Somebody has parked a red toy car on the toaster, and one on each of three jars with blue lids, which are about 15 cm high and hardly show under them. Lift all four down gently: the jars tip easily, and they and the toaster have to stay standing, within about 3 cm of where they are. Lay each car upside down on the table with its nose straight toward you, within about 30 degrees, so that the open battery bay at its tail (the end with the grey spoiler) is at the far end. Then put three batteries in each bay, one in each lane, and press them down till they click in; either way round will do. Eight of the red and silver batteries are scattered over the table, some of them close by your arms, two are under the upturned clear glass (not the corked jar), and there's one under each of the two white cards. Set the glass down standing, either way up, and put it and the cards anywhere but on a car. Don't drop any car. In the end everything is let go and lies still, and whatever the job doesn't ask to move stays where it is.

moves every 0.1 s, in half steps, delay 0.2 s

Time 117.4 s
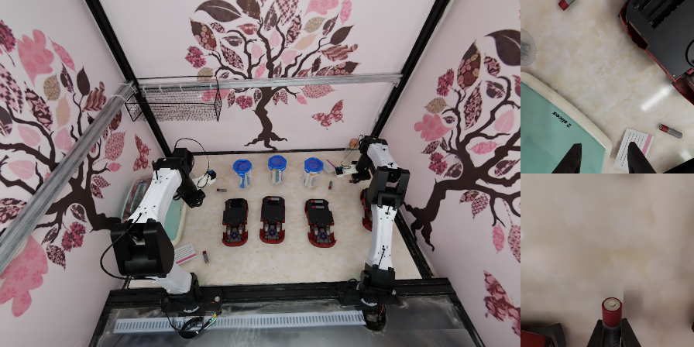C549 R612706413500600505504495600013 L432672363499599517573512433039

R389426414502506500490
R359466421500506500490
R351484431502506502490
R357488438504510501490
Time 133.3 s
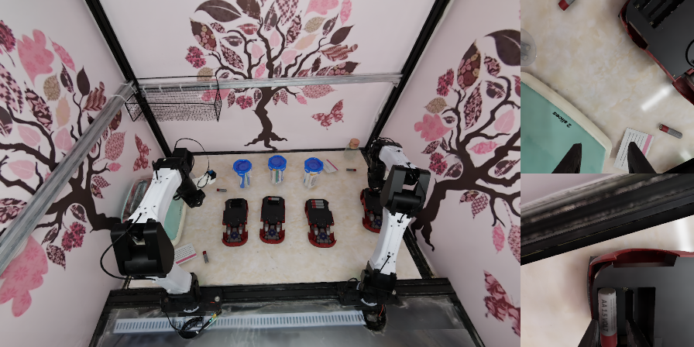C549 R626698394526596493475499403023 L432672363499599517573512433039

R504482501502500500477
R501484504502500500477
R501492506504500499492
R502500508
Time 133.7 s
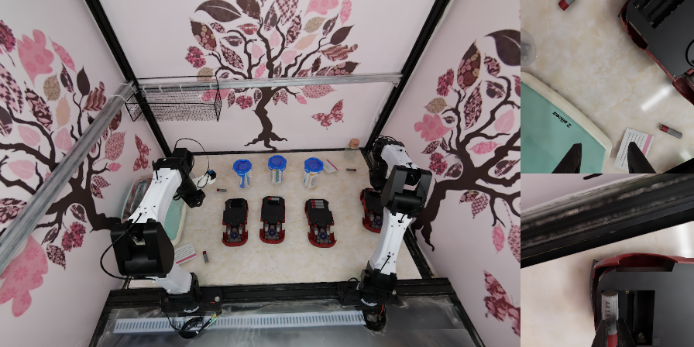C549 R627697394526596493476499403004 L432672363499599517573512433039

R502512508
R501524506
R496534501
R494542499
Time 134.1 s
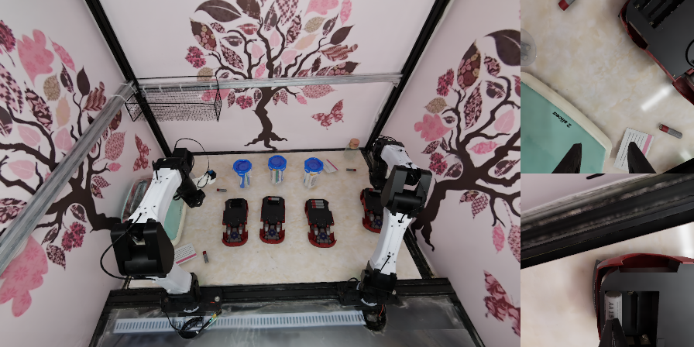C549 R627698395527596494476500403000 L432672363499599517573512433039

R493546495
R490550490496500501500
R490550490492500502500
R492548490491502504500
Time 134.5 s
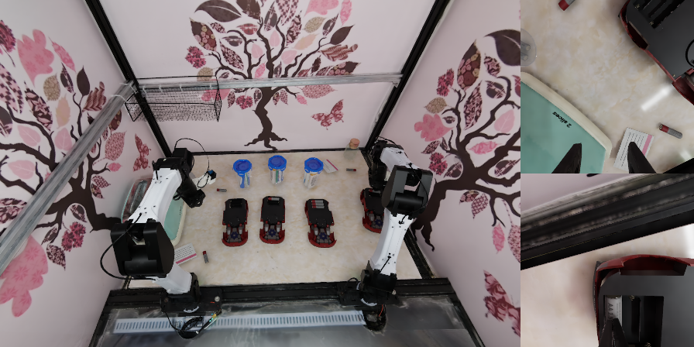C549 R627700395528596497476504403000 L432672363499599517573512433039

R493548487489502505500
R491548486489502505500
R489550486489502505500
R491550486489502505500
R491548486489502505500
R491548486487500505500
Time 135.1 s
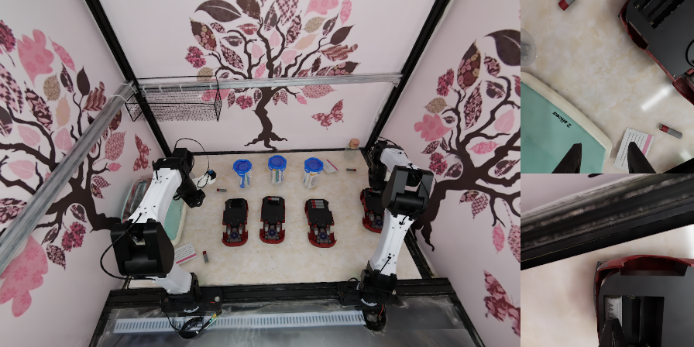C549 R627700395528596498476505403000 L432672363499599517573512433039

R493504489492500502500
R498460490496500501500
R495444513501498496514
R489430535505494493507
R478446577511484487511
R463476601511478483505
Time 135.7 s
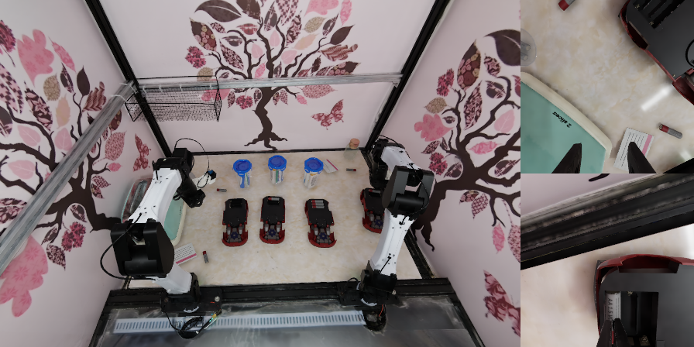C549 R628695396529596499476506403006 L432672363499599517573512433039

R447522620506472480514
R444554627502470481509
R450570624504472481510
R459568618508474480505
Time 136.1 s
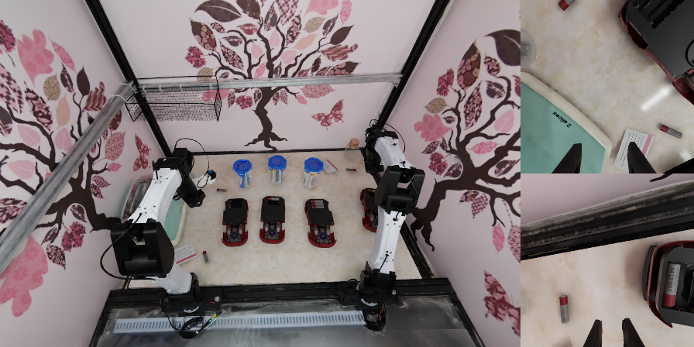C549 R623688413537592512488518402019 L432672363499599517573512433039

R469562597510478481500
R474558586511480483500
R479550562508486488500
R484542549506490490500
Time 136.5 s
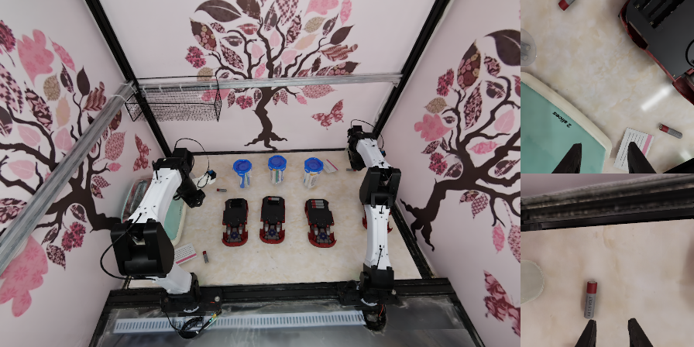C549 R616698429542589520503521402026 L432672363499599517573512433039

R488530529503494493500
R492522520501496496500
R493516516
R493518514
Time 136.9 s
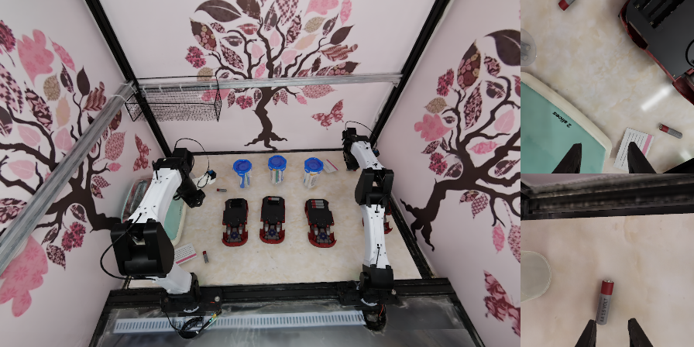C549 R614702434544587524508523403026 L432672363499599517573512433039

R492522508
R492524508
R491522506
R493514506
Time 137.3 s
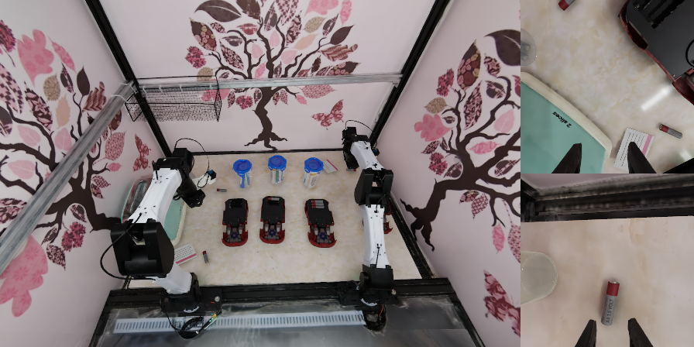C549 R614702435544586525508524403026 L432672363499599517573512433039

R497502503
R498494502
R502494502
R500494502
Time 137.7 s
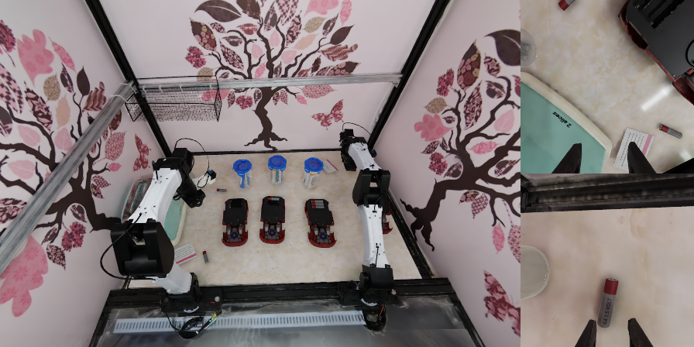C549 R613705435544586524509522403026 L432672363499599517573512433039

R500494502
R500494500
R500494500
R500496500
R500496500
R500496500
R500496500
R500496500
hold
R500496500
R500496500
hold
R500496500
R504510507502498500500
R507526515
R510536516
R512546516
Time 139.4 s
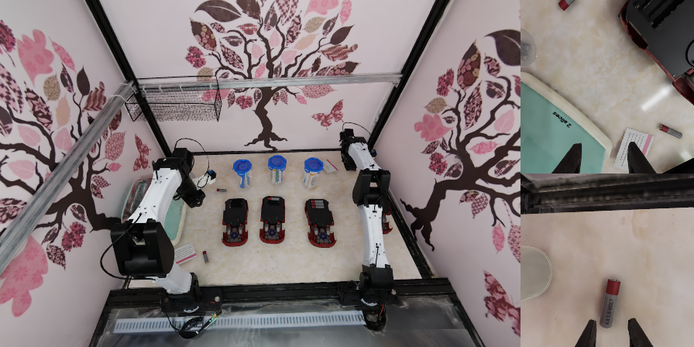C549 R613705436545586525509523403026 L432672363499599517573512433039

R510558510
R510564506
R509552502
R506542501
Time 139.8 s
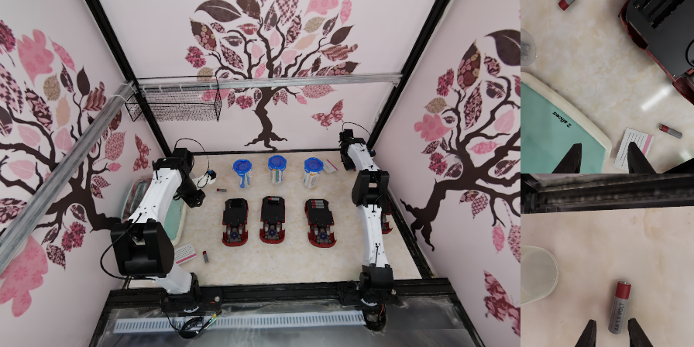C549 R613707438545585527510525404026 L432672363499599517573512433039

R508538498
R507540494494500501500
R506540492492500502500
R506540492492500502500
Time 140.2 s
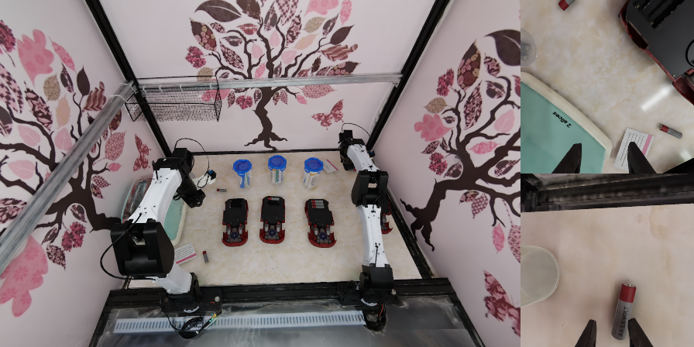C549 R614708440545585528511527404026 L432672363499599517573512433039

R506538492492500502500
R505526495
R503510497
hold
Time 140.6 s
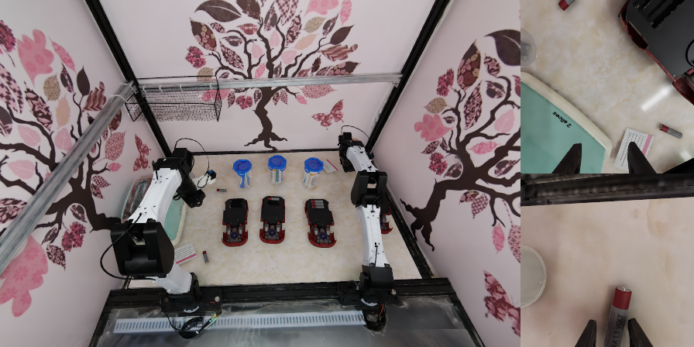C549 R614712439545586526511524403026 L432672363499599517573512433039

R498496500
R498496500
R498496500
R498496500
R498496500
R498496500
hold
R498496500
R498496500
R498496500
R498498500
hold
R498496500
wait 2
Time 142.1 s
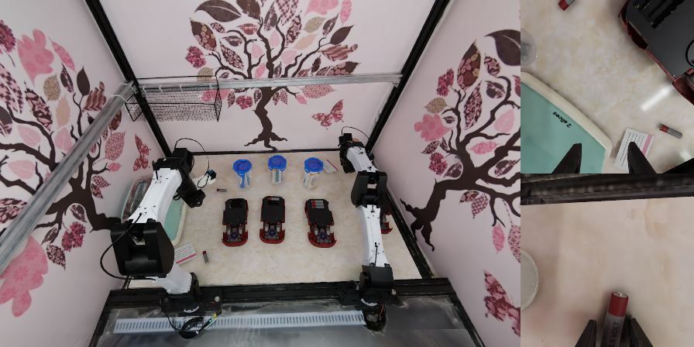C549 R615713438544586525510523403026 L432672363499599517573512433039

R498498500500500500474
R498498500500500500474
R500496500500500498488
R502496500499502496488
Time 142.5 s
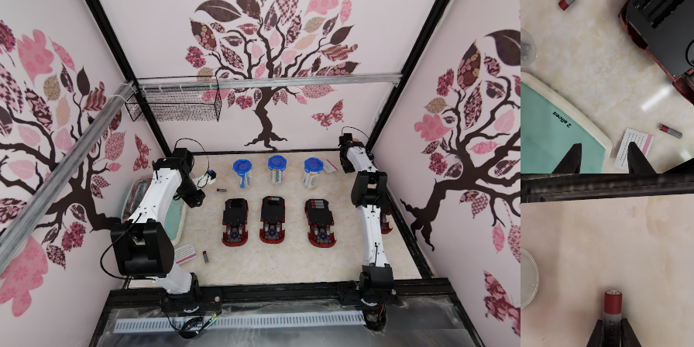C549 R614713439543586526511523403013 L432672363499599517573512433039

R504496499501502496488
R499474488499502496490
R495456477497504497490
R498422453493510497490
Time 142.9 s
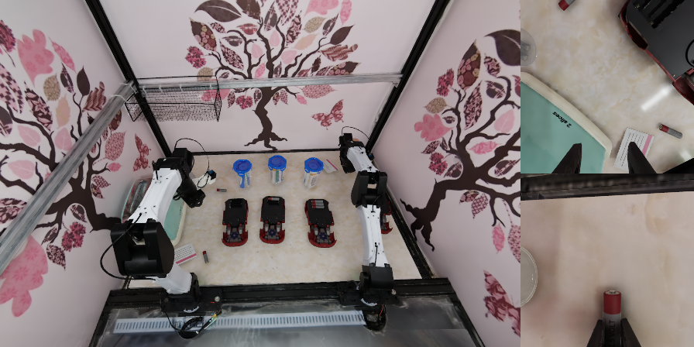C549 R614713438543587525511523403013 L432672363499599517573512433039

R504390436493516497490
R517378410491524498490
R528380387489530496490
R538406367485534497490
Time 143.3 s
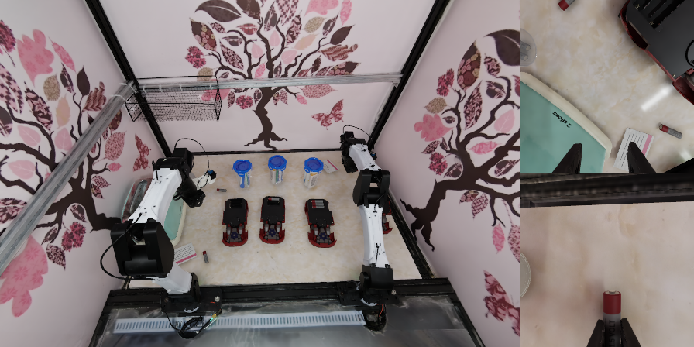C549 R614706432543588519507518402013 L432672363499599517573512433039

R546428357481536496490
R552450355481538496490
R549460362483536496490
R540480385487530497490
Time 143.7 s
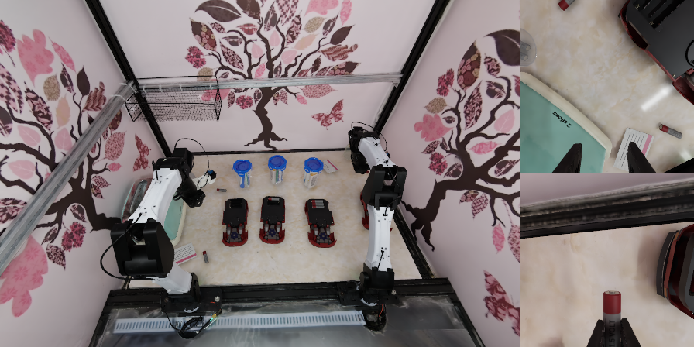C549 R617692414544589507494510401013 L432672363499599517573512433039

R532494407491524496490
R523510439495516495490
R518520463497512495490
R513524485501508494490
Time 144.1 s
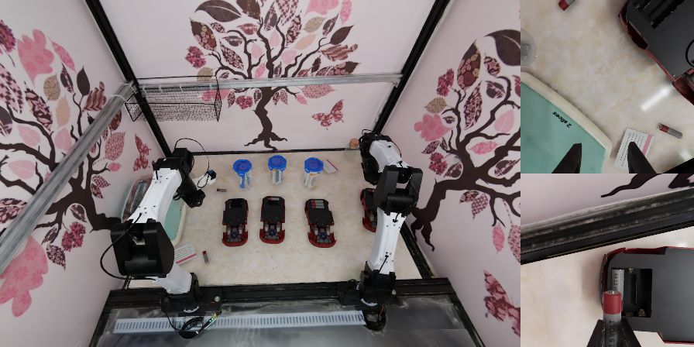C549 R623690396544590492480501402013 L432672363499599517573512433039

R512524491503506493490
R510522492503504493490
R510520492501504496490
R511508495503504495490
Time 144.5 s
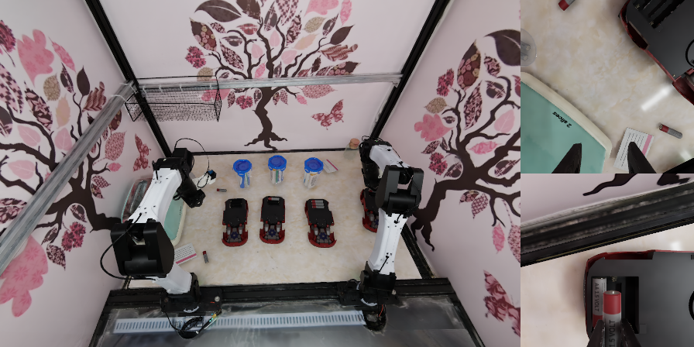C549 R624696392543589489478499403013 L432672363499599517573512433039

R512498497503504495490
R509496496501504496490
R509494494501504496490
R509494494501504496490
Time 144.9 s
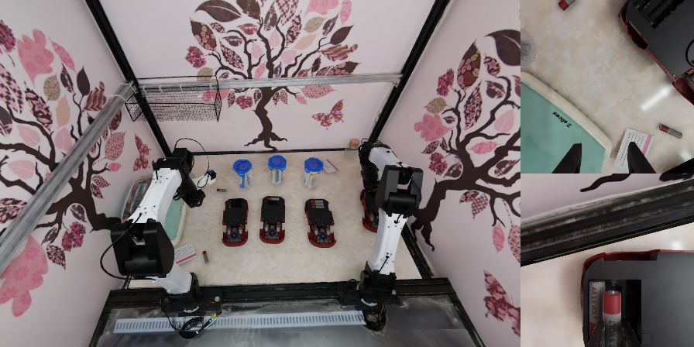C549 R624698392543589489477499403013 L432672363499599517573512433039

R509494494501504496490
R509494494
R507494494
R503494497
R502494500
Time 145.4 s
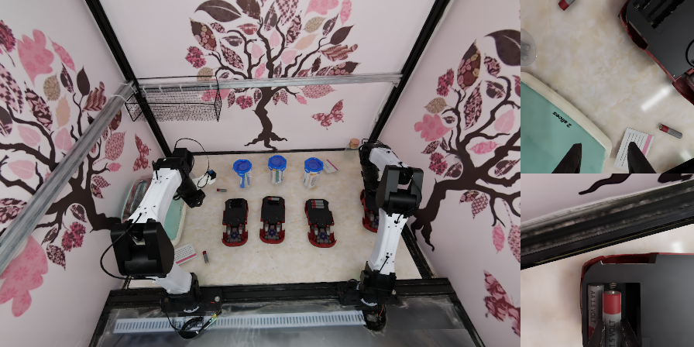C549 R625699392544589489476499403013 L432672363499599517573512433039

R500494500
R500496500
hold
hold
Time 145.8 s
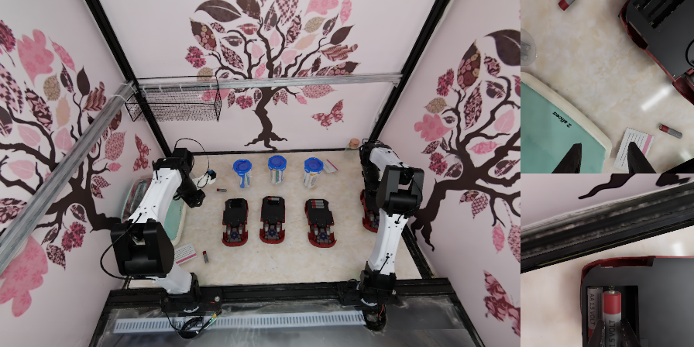C549 R625698391545589489476500403013 L432672363499599517573512433039

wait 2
R498506500
R498512502
R498510502
R498510502
R498508500500500500514
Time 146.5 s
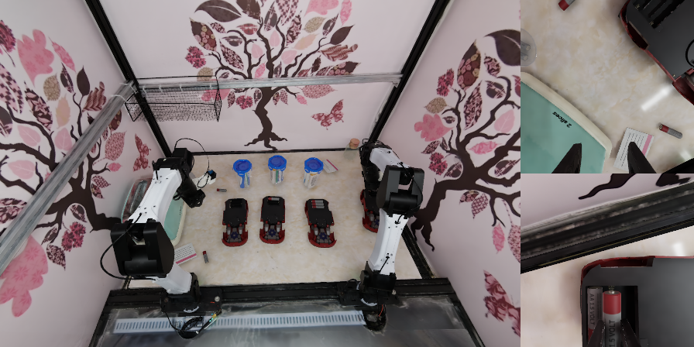C549 R625698391545589489476501403013 L432672363499599517573512433039

R498508500500500500510
R498506500500500500508
hold
hold
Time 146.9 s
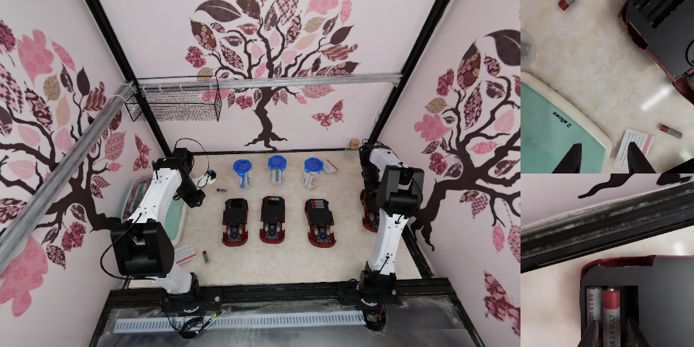C549 R625699391545589489476501403023 L432672363499599517573512433039

hold
R500492498
R499480496496500501500
R505476495
R510472498500500500500
R510478498
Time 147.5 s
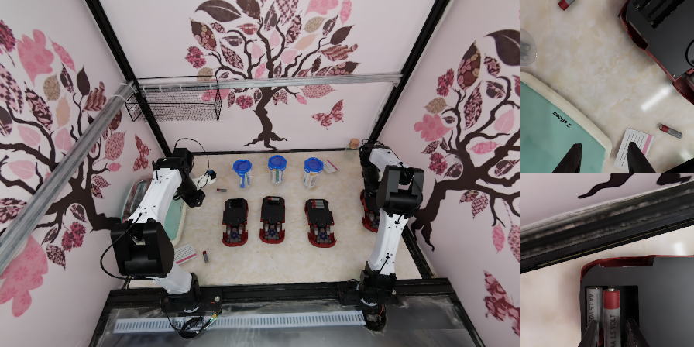C549 R625698391545589489475501403023 L432672363499599517573512433039

R510482498
R506484499500498500477
R504486501502498500477
R505494503502498500492
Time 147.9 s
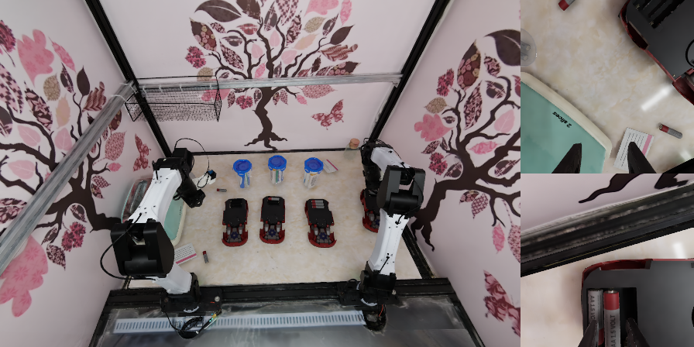C549 R626697391545589489475501403015 L432672363499599517573512433039

R505504505
R503516505
R501530504
R495542497
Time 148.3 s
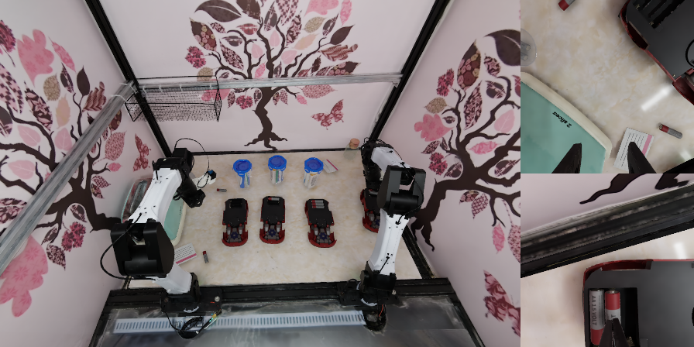C549 R626696392545589490475502403000 L432672363499599517573512433039

R493552495
R488552494
R488554490
R487550489493500504500
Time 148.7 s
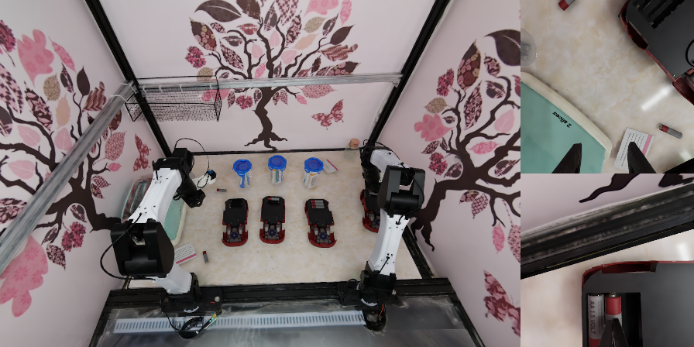C549 R626699391547588491475504403000 L432672363499599517573512433039

R488550490491500506500
R488550490490500508500
R489550488490500508500
R487550489490500508500
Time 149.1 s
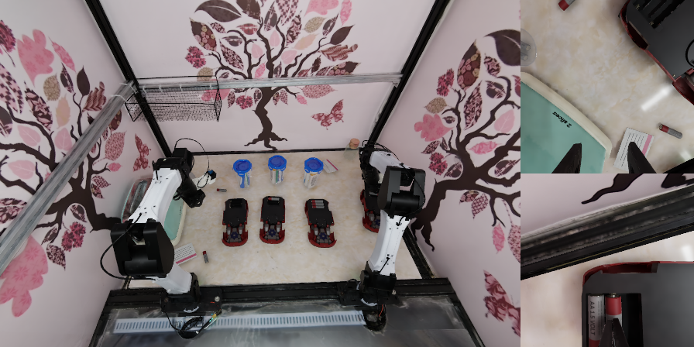C549 R626700391549587493475506403000 L432672363499599517573512433039

R488550490490500508500
R488550490490500508500
R488550490490500508500
R492504492493498506500
R497458495494496501500
R487452513494476508514
R475448536492458512510
R461462564490430519526
R447476582487410525517
R433490595487396525528
